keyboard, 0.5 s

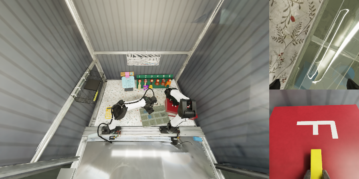R 488 750 375, 81 55 -21, -25 0 -97, 14. L 140 822 344, 20 98 7, 55 -5 -83, 88. Camera 897, -1 79 61, 100 2 0

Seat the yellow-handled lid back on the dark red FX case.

R> x14 L> a23 w20 e2 x1
